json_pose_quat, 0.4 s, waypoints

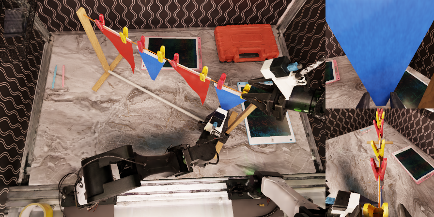R 228 -198 375, 47 73 -49, 84 -54 0, 42. L 239 -175 195, 84 -54 0, -54 -84 10, 26. Camera -7 29 866, 37 -1 -93, -4 -100 -1
{"right": {"position": [0.228, -0.198, 0.375], "rotation": [0.241, -0.756, -0.415, -0.445], "gripper": 0.042}, "left": {"position": [0.239, -0.175, 0.195], "rotation": [0.232, 0.688, -0.166, 0.668], "gripper": 0.026}}

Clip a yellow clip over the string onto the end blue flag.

{"right": {"position": [0.228, -0.204, 0.400], "rotation": [0.265, -0.735, -0.400, -0.479]}, "left": {"gripper": 0.043}}
